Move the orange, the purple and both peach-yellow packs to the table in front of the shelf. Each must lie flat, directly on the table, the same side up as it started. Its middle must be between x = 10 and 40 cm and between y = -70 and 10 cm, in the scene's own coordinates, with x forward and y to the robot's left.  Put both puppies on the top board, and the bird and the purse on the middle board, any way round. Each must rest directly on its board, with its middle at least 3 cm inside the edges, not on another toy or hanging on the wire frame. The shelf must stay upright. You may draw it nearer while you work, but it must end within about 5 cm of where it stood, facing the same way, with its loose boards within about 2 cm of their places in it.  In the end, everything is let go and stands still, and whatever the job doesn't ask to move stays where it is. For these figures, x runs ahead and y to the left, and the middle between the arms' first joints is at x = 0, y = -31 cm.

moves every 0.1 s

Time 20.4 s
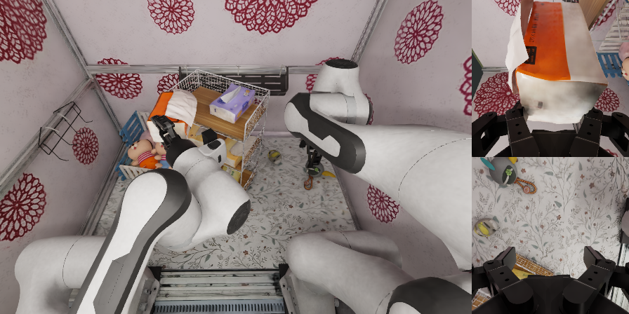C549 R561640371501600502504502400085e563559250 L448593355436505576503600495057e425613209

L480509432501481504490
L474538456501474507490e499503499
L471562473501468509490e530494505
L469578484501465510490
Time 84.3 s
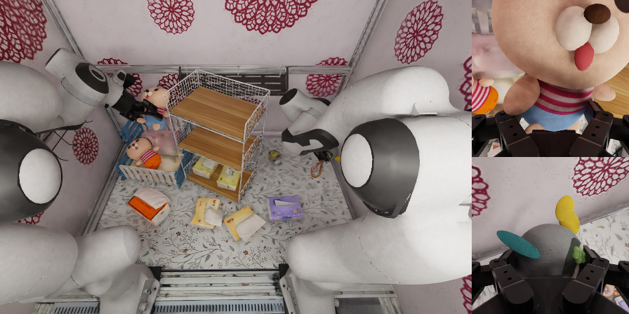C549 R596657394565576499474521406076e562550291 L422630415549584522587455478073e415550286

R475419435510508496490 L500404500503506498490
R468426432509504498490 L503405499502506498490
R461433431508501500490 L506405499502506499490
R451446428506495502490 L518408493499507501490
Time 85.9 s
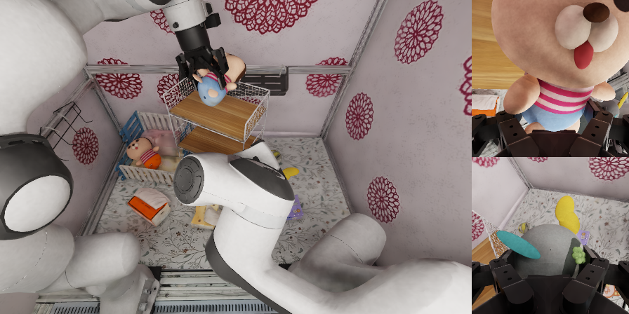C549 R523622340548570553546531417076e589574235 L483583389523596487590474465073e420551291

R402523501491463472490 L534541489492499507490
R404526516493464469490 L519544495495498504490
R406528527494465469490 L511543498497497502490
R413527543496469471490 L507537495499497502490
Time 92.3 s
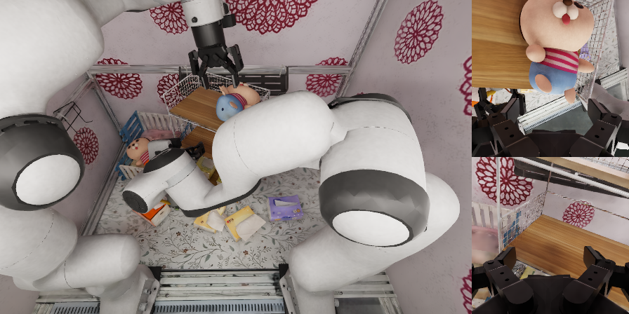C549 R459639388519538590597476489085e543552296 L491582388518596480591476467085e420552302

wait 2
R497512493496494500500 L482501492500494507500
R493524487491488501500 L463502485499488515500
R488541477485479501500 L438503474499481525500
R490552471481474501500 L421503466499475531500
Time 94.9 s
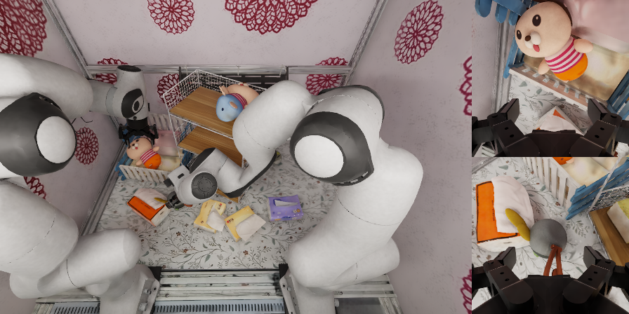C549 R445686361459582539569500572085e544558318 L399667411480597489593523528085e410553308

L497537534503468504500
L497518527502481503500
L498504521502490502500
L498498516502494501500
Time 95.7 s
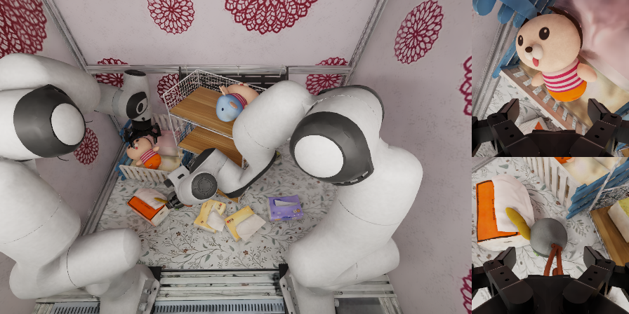C549 R445686360459582539569501572085e543558318 L398673418480597488584523549085e407556318

L501503503
L501502501
hold
hold
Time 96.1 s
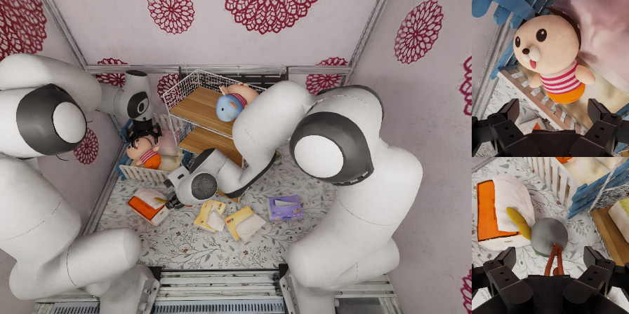C549 R445686360459582539569501572085e543558318 L398674419480597487584524549085e406557320

L500498499
L500498498
L500499498
L500499498
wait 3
R508492496506499494500 L508513499501495506500
R516485491510497487500 L516527500501490511500
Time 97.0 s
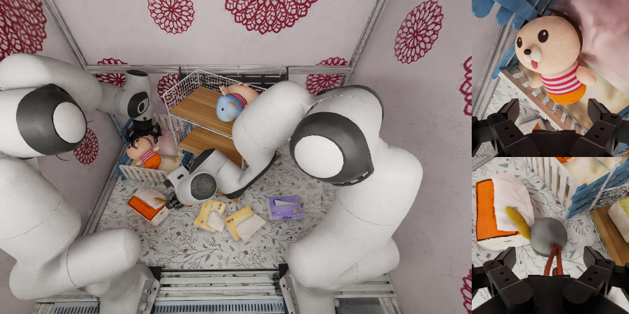C549 R445686360461583540569498572085e543557317 L398675419478597487582526551085e406558321

R519482488509494484500 L521542499501487514500
R520478488508491483500 L524554499500487513500
R519479492505489485500 L513558497500490508500
R518482496502489486500 L500557498500494504500
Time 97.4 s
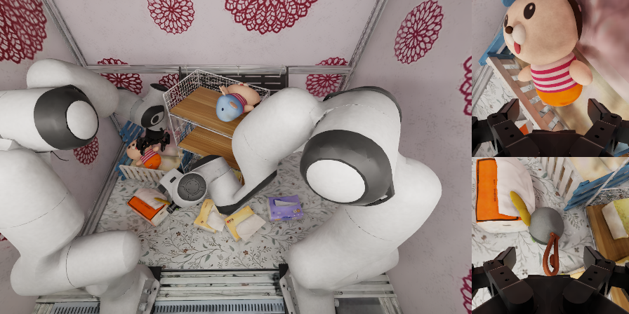C549 R448683356471587539561485578085e544554308 L404687417467593483572536559085e407561328

R514487498499489488500 L490548500501497501500
R510491498496488490500 L486540501
R505495499493488494500 L491527502
R502498500491488496500 L497516502
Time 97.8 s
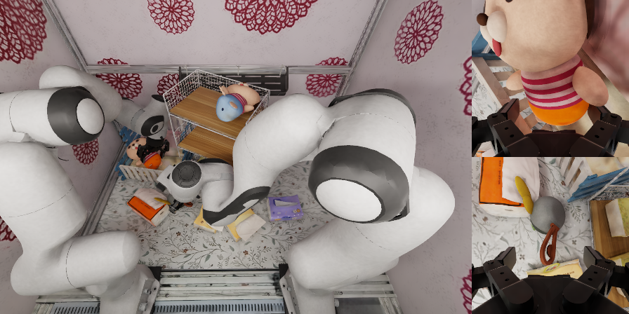C549 R451682355477592530551485585085e545553302 L400698416467593482571537560085e406565334

R497502500491488501500 L501508502
R493504499491487504500 L502505503
R487512496492487513500 L502504503
R482518494493487522500 L502504501
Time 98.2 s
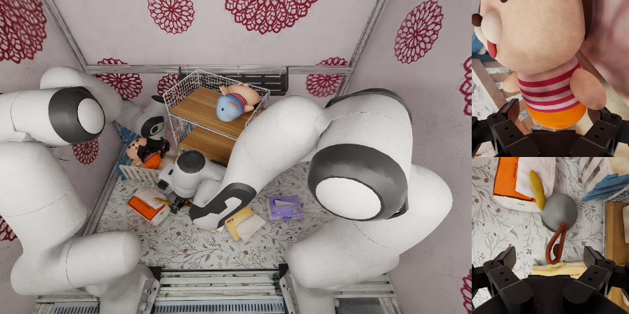C549 R449683353471594519540494591085e544553305 L400698417467593483571536561085e406565334

R482521495495490525500 L501504500
R484522495496493525500 L501503499
R488515499497497518500 L500502499
R490508501499498511500
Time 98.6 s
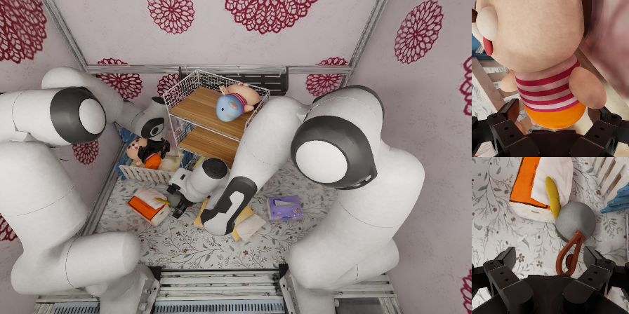C549 R446690351453587512534506594085e543557317 L401699417467593484571535561085e406565334

R492500502501499506500
R492494504502499505500
R493492506502500504500
R494492507502500504500
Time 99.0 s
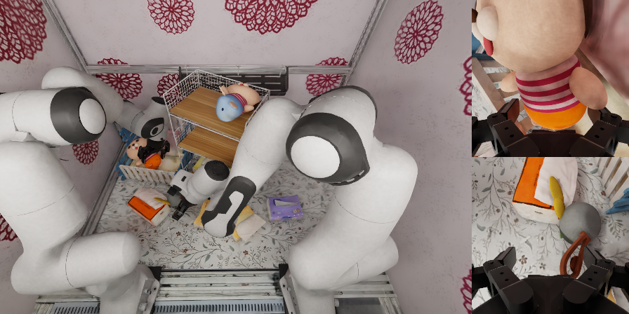C549 R445691350450586511533507594085e542559319 L401699417467593484571535561085e406565334

R496494507502500503500
R497496505
R498498503
R498499501
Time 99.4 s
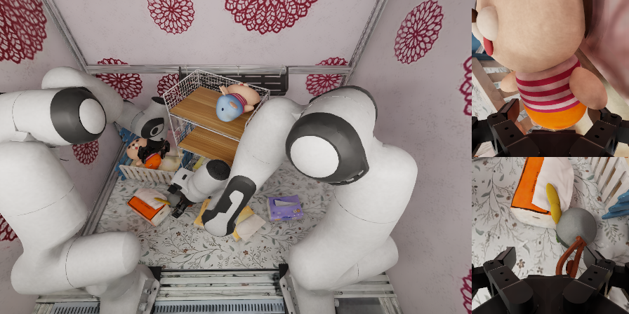C549 R445689352448585512533506594085e542559319 L401699417467593484571535561085e406565334

hold
hold
hold
hold
hold
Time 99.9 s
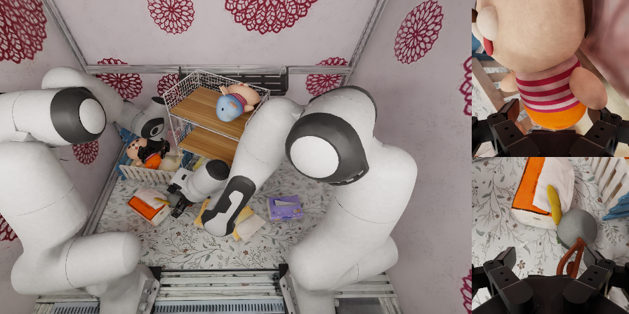C549 R444689352448585512533506594085e542559319 L401699417467593484571535561085e406565334

L500499501500500500460
L500499501500500500460
L500498501500500500460
L500498501500500500460
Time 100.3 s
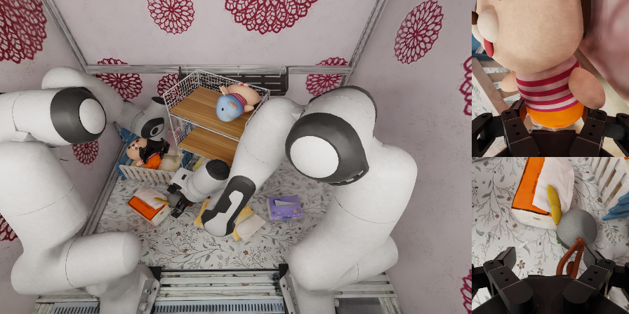C549 R444689352448585512533506594085e542559319 L401699417467593484571535561064e406565334

L500497500500500500460
L500496500500500500460
L500483500500500500460
L500471500
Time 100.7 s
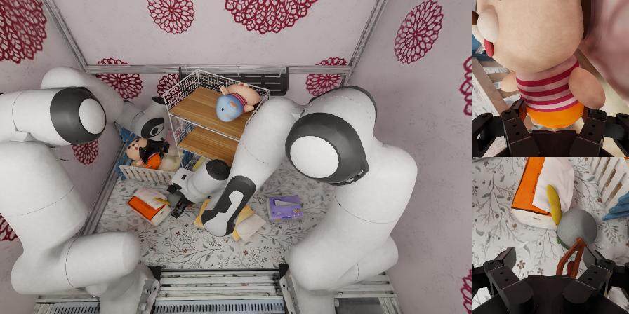C549 R444689352448585512533506594085e542559319 L401699417467593484571535561064e406565333

L503451498
L506433494
L507428491
L507431489
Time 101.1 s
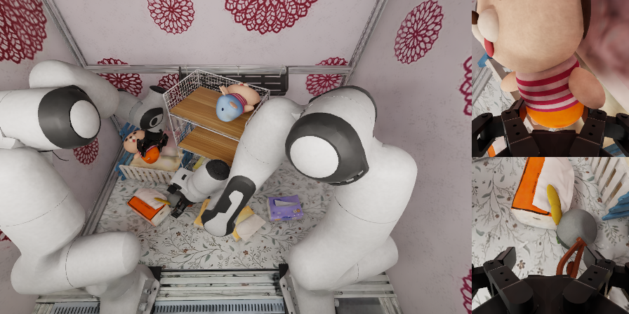C549 R444689352448585512533506594085e542559319 L402685418467593486570535562064e408561327

L505451488
L504472488497501499490
L503488489497501499490
L503496489496500498490
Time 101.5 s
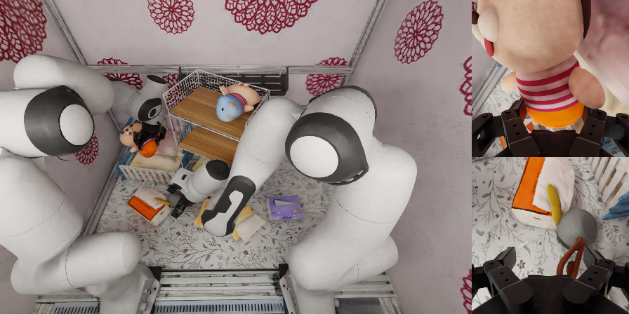C549 R444689352448585512533506594085e542559319 L402676418466593487570535562064e409558321

L504498490496500498490
L504497491497500498490
L503497493
L502496495
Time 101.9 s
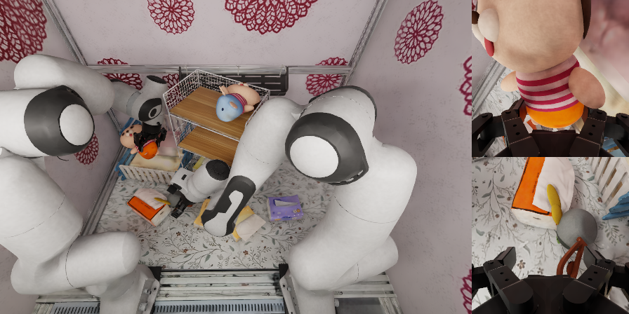C549 R444689352448585512533506594085e542559319 L403676416467593484570536562064e409558321

L500496497
L499496498
L499497498
L499499499
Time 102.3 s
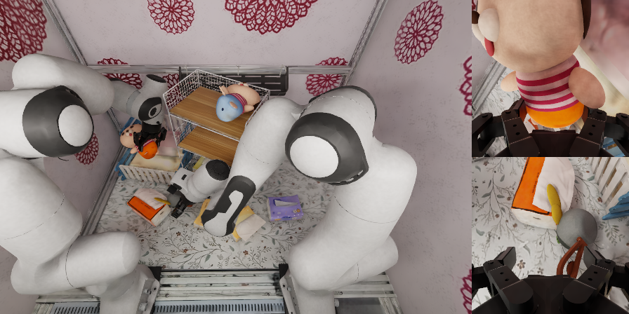C549 R444689352448585512533506594085e542559319 L403675415467593484571536561064e409557321

hold
hold
hold
hold
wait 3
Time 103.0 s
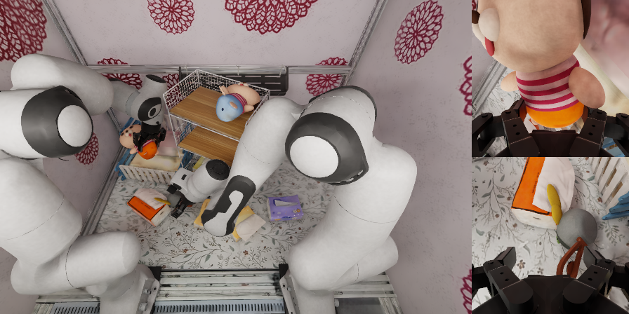C549 R444689352448585512533506594085e541559319 L403675415467593484570536561064e409557320

R497508516501500498500 L493493490497500494490
R494515531503499497500 L485486478495499487490
R490523541504499496500 L478466464493502481490
R485528543504498496500 L473448453492504479490
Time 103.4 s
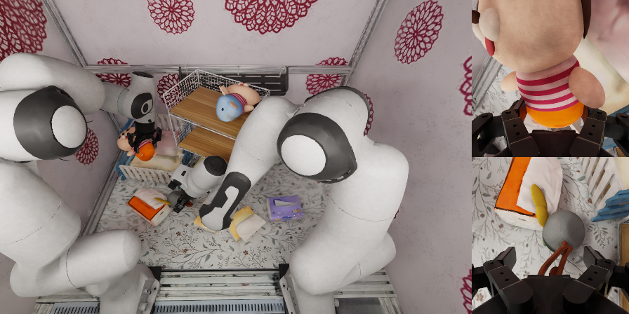C549 R444693360451586515533502595085e539561322 L400672410480595478575529559064e409555315

R482530532502498497500 L484427457496512485490
R480530521 L499414463501518492490
R480528512 L518407472505524500490
R480526508 L529407477507526505490
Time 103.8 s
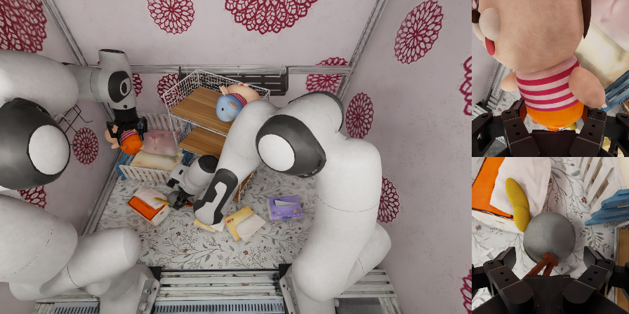C549 R441702366454588514531501595085e531567328 L398648401485597480586522546064e412551297

R479524507 L535409479508527510490
R479522508 L536412481509527513490
R479520508502501503500 L535414483509527517490
R480518509502501503500 L533414485510526519490
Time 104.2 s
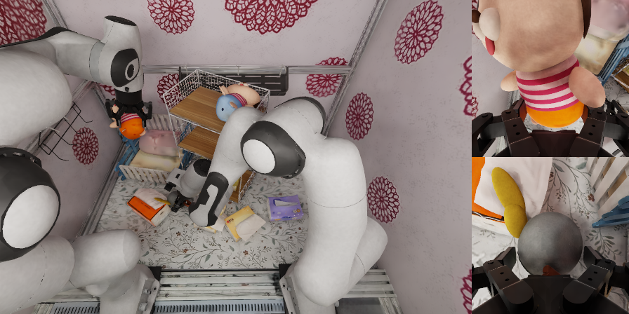C549 R437710367455589513530501595085e525572331 L410622396471595496593530523063e419551278

R484511508502501504500 L536415487509526519490
R487504506502501504500 L540415488509526518490
R491498506502501504500 L546419489507527516490
R493495505502501503500 L551421491506528515490
